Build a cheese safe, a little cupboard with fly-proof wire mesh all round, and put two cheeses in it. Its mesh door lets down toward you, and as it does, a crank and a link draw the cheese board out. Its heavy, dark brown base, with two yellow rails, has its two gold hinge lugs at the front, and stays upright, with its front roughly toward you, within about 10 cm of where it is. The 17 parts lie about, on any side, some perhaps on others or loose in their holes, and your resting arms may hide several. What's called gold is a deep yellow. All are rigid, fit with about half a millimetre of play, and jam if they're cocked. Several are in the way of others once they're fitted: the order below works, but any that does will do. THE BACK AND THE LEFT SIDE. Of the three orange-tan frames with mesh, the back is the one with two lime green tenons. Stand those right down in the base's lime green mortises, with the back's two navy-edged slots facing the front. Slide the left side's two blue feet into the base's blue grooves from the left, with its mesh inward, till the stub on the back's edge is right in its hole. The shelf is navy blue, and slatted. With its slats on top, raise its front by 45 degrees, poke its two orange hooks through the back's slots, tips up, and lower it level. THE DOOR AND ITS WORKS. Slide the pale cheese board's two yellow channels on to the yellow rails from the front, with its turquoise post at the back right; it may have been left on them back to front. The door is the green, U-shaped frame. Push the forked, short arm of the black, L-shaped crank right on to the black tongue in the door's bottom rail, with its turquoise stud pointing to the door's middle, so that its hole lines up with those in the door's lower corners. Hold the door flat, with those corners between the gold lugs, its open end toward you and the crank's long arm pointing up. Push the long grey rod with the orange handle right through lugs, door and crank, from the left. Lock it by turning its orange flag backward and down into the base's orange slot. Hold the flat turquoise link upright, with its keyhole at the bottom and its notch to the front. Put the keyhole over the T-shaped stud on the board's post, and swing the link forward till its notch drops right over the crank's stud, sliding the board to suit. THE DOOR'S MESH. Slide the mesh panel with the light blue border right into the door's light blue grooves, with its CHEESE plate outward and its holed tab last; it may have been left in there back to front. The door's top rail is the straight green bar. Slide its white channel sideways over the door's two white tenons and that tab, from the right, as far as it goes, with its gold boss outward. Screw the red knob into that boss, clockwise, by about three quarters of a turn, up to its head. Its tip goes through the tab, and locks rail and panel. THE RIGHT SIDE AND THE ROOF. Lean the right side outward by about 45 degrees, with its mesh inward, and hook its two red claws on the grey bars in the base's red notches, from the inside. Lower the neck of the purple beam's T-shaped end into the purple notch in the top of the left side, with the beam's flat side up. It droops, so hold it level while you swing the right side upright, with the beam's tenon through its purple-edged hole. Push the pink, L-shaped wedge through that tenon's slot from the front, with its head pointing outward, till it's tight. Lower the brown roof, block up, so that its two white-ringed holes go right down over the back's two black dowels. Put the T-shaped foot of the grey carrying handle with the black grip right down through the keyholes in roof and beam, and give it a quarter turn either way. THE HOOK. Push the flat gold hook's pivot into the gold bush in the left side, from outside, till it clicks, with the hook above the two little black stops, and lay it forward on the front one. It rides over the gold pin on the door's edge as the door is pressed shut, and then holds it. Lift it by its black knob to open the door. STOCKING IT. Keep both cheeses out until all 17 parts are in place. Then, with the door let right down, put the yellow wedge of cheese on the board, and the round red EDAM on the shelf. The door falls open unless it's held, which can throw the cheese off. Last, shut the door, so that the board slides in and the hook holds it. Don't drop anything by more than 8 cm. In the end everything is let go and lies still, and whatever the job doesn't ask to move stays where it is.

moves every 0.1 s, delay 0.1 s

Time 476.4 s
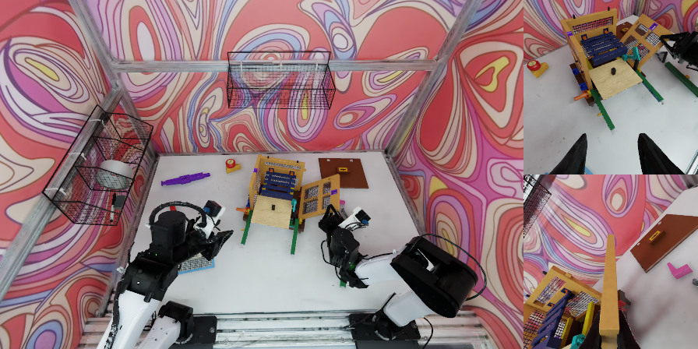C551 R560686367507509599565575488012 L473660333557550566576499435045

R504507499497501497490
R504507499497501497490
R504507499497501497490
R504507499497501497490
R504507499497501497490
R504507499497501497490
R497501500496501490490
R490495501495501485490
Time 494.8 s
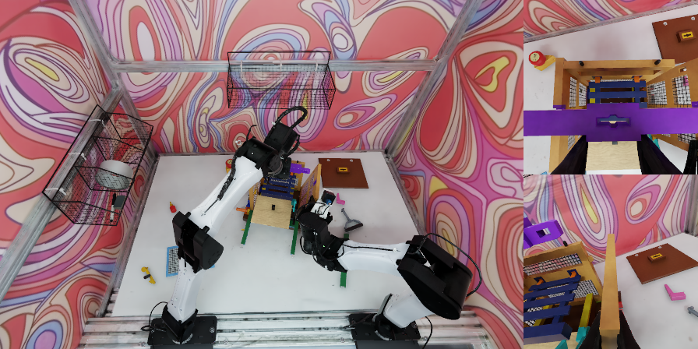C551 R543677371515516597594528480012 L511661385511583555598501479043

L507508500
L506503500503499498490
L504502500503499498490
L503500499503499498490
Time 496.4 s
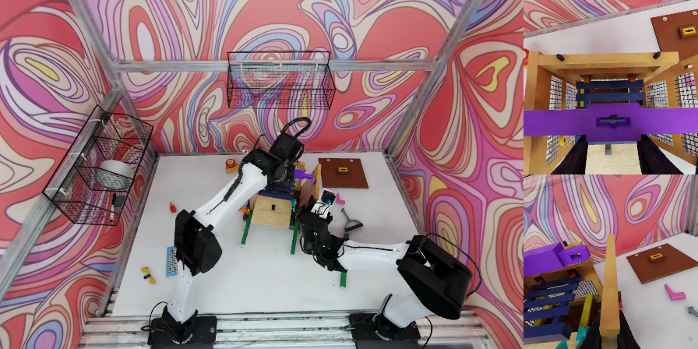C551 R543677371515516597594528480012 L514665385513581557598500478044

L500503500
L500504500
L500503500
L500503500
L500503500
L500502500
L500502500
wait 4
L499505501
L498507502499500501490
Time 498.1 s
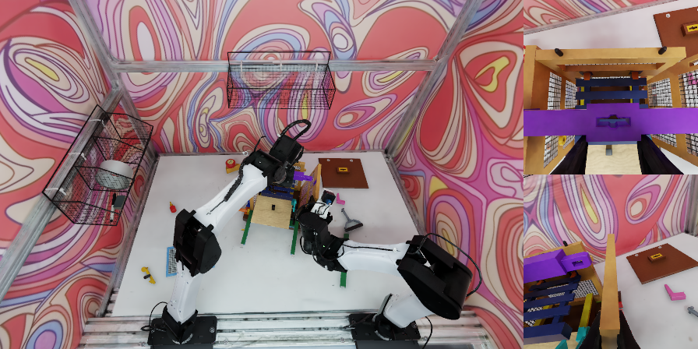C551 R543677371515516597594528480012 L514669385512582556598501479044

L500503502
L500500502
L501498502
L501497501
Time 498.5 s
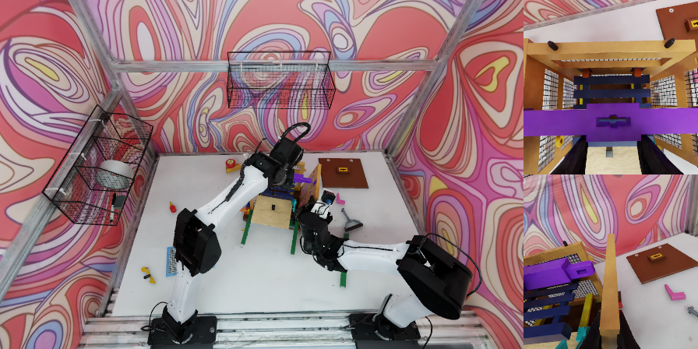C551 R543677371515516597594528480012 L514671385511582556598501479044

L500497501
L500497501
L500497501
L500498500
L500498500
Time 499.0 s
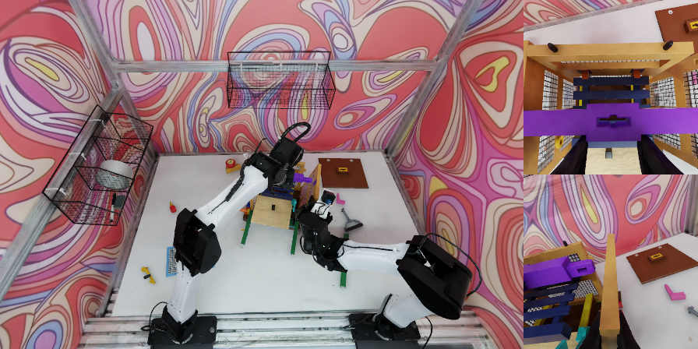C551 R543677371515516597594528480012 L514671385512582556598501479044

L500498500
L499498500
L499498500
L499498500
L500498500
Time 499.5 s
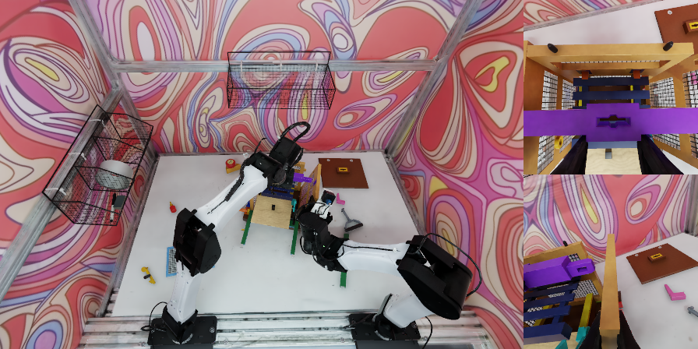C551 R543677371515516597594528480012 L514671385512582556598500479044

L500498499
L500498499
hold
hold
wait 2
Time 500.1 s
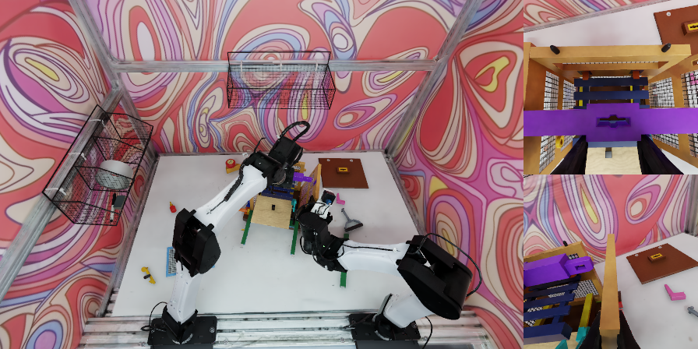C551 R543677371515516597594528480012 L514670385512582556598500478044

hold
L500502500
L500503500
L500504500
L500503500
L501502501
L500501501
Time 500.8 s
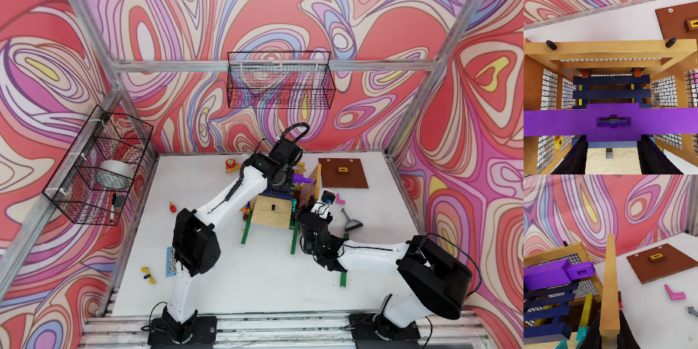C551 R543677371515516597594528480012 L514671385512582556598501478044

L500501501
hold
L501500501
L500500501
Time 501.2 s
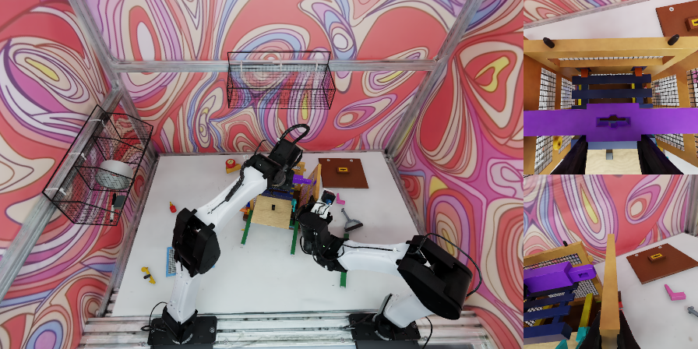C551 R543677371515516597594528480012 L514672385512582556598501478044

hold
hold
L500498501
L500498501
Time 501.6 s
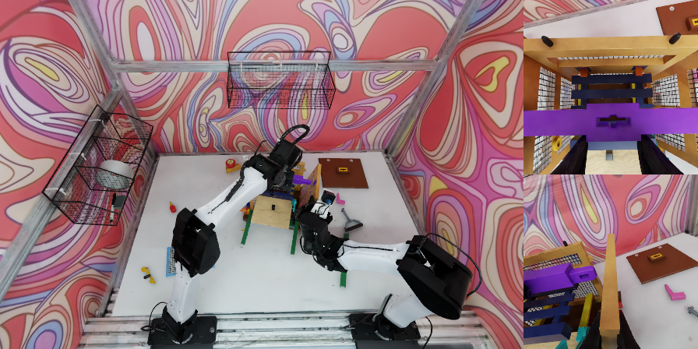C551 R543677371515516597594528480012 L513673385512582556598501478044

hold
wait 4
L500504500499499500490
L500507499
L500509498498499500490
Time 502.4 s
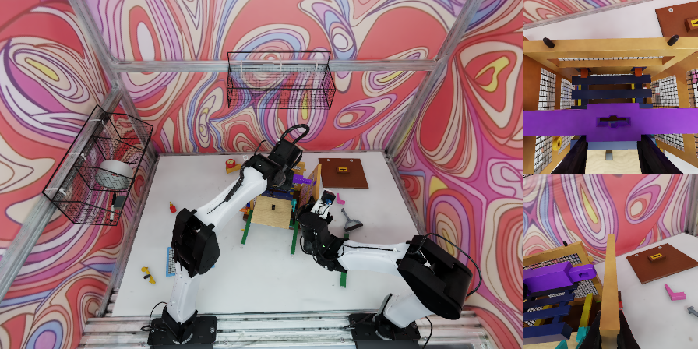C551 R543677371515516597594528480012 L514673385512582556598500478044

L501510498
L501508498
L501508498
L500505499
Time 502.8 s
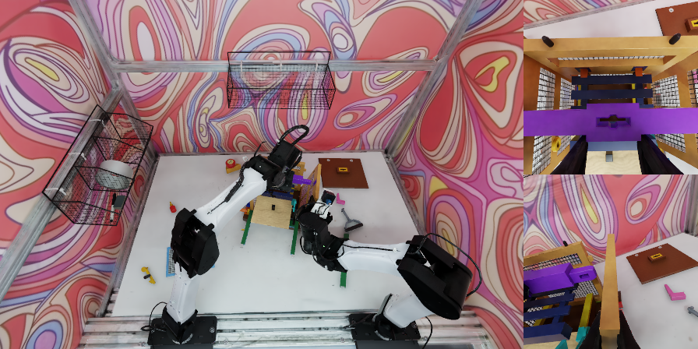C551 R543677371515516597594528480012 L513673385512582556598500478044

L500502501500500500490
L501502501
L501502501
L500502501
L500502501
L501502501
L501502500
L501502500
L500502501
L500502500
L500502500
L500502500
L500502500
L500502500
L500502500
L500502500
hold
L500502500
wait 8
R498500500500500498490
R495500501500500497490
R493500501499500495490
R492499502499500494490
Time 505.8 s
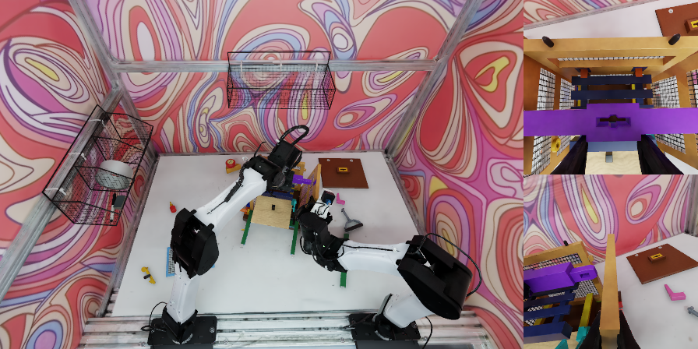C551 R543677370515516598594528481012 L514673385512581557598500478044

R492499502499500494490
R494500501499501496490
R495500501499501497490
R496500501
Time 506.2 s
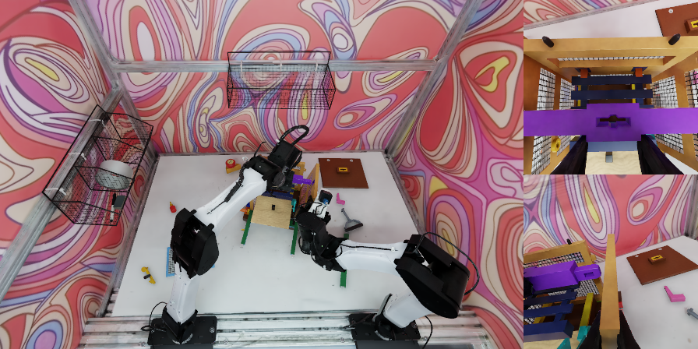C551 R542677371516516597595525481012 L513673385512581557598500478044

R496500501
R497500501
R497500501
hold
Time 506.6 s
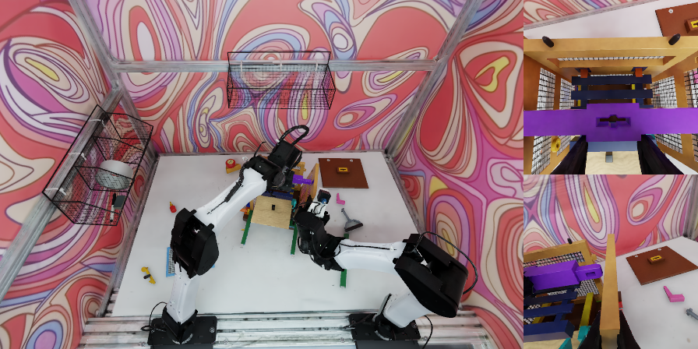C551 R541677371516516597595523480012 L513673385512581557598500478044

hold
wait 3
L500501500498499500490
hold
R499500500
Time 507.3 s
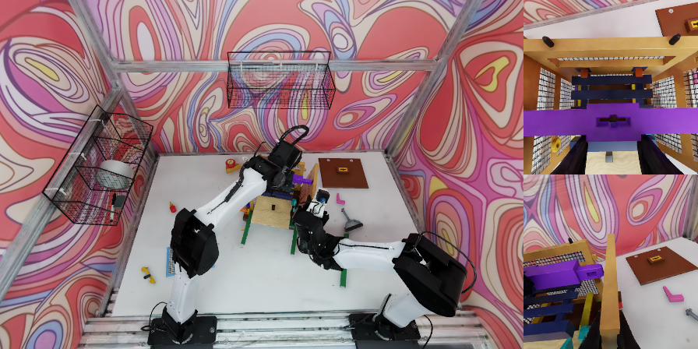C551 R541677371517516597595522480012 L513673385512582557598500478044

R497500501500500498490
R496500501
R496500501499499497490
R496500501499499497490
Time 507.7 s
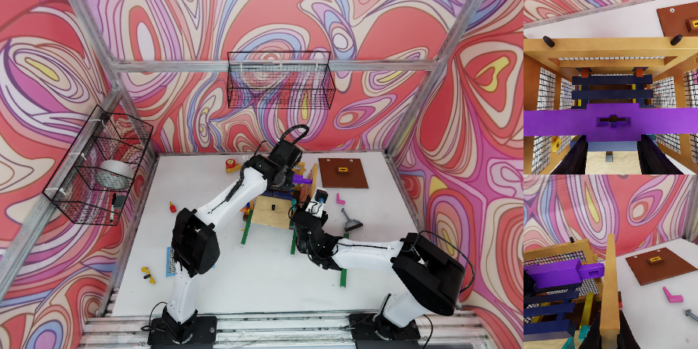C551 R540677371517516597596521480012 L513673385512582556598500479044

R496500501499499497490
R496500501499500497490
R496500501499500497490
R496500501499500497490
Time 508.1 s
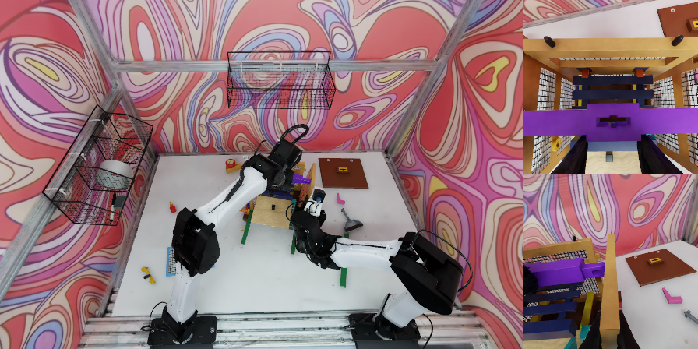C551 R539677371518516597596518479012 L513673385512582556598500479044

R496500501499499497490
R496500500499499497490
R497500500
R498500500 L502501499
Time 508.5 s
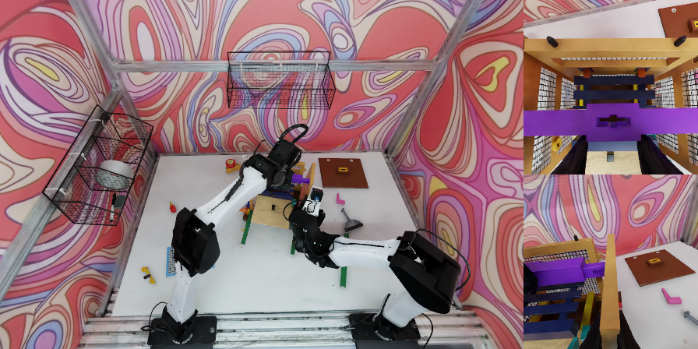C551 R538676371519517597596516479012 L513673385511582556598500480044

R498500500 L502501499
R498500500 L502501499
R498500500
R498500500
R498500500
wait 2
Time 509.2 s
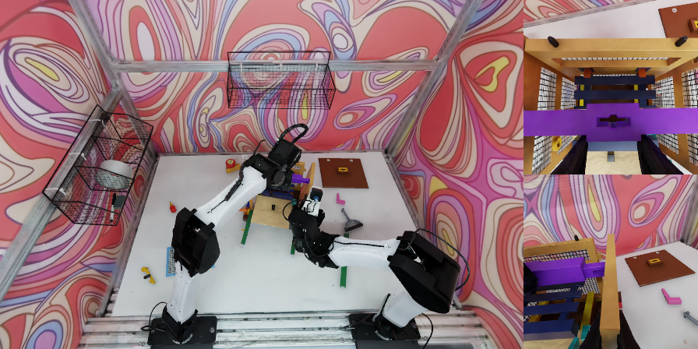C551 R538676371519517597597515479012 L513673385511582556598500480044

R501501500500500500490
R504501500500500501490
R505501500501500503490
R506501499501500504490
R506501499501500504490 L501500499499501499490
R506501499501500504490 L501499498498502498490
R504501499501500503490 L501499498498502498490
R501501499500499502490 L502499497498502499490
R500501499500499501490 L502499497498502498490
R499501499500500500490 L502499497
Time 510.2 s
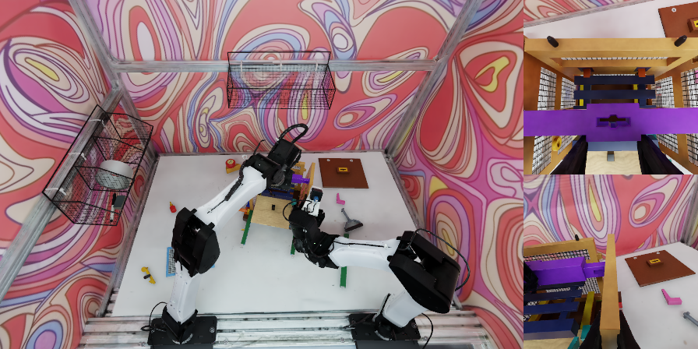C551 R538676371518516597597514480012 L513673385512583555598500479044

R499501500 L501500498
R498501500500500499490 L501500498
R497500500 L501500498
R496500501499500498490 L502500498
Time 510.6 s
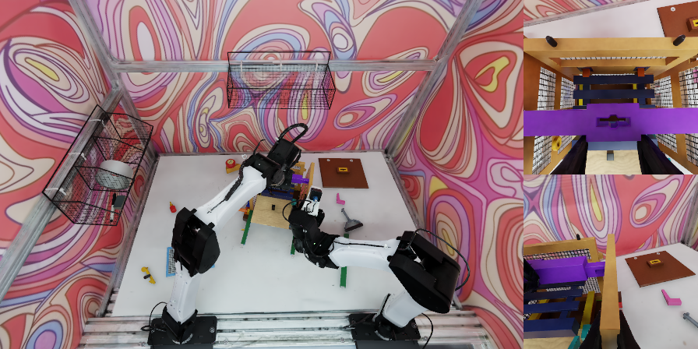C551 R538676371518516597597514480012 L513673385512583555598500479044

R496500501 L502500498
R497500500 L503500498
R497500500 L503500498
R497500500 L503500498
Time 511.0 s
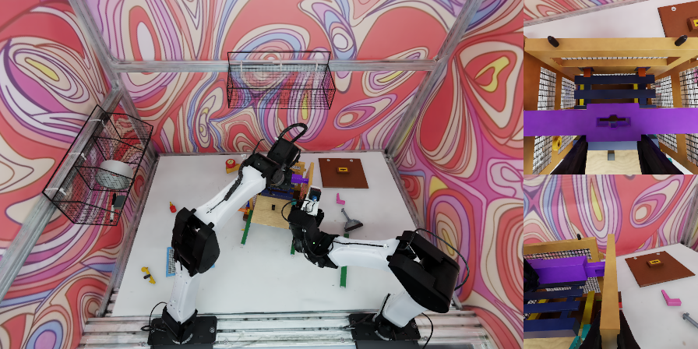C551 R537676372518517597597513480012 L512673385512583555598500479044

R497500500 L503500498
R497500500 L503500498
R498500500 L503500498
R498501500 L503500498
R498500500 L503500498
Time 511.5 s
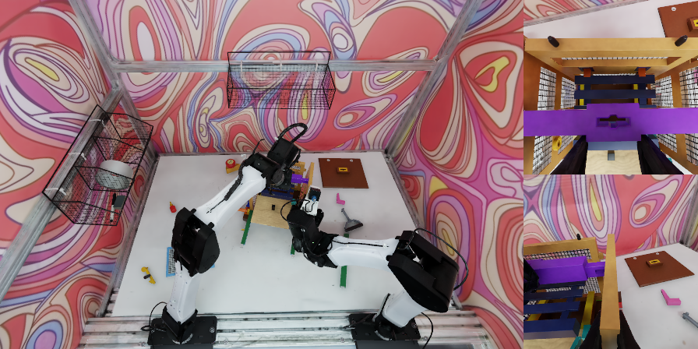C551 R537676372519517597597513479012 L512673385512583555598500479044

R498501500 L503500498
L503500498
L503500498
L502501499500501500490
L500501500499500500490
L500501500499500500521
L501501500499500500521
L501501500500500500519
